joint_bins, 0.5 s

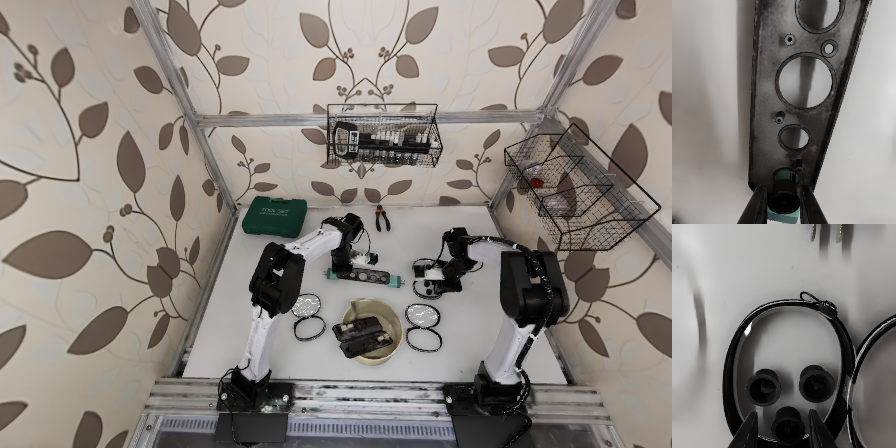R joints 0 110 67 -47 -14 -85, 326 -252 21, 1 25 -97, 100 -6 -1, 29. L joints -33 127 101 -59 0 59, 381 62 54, 10 -5 -99, -99 2 -10, 20. Camera -145 48 887, 66 4 -75, 1 -100 -4

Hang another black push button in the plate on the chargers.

128 128 129 128 128 128 77 128 128 126 129 127 126 46
